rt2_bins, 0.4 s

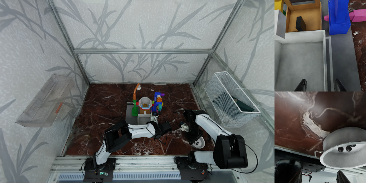R 120 -331 74, -35 -21 -91, 50 -86 1, 49. L 256 -50 61, 69 6 -73, -3 -99 -12, 37. Camera -111 61 894, 64 -1 -77, -1 -100 0

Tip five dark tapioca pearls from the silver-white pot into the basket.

0 133 128 133 129 127 109 119 129 151 168 125 142 120 152
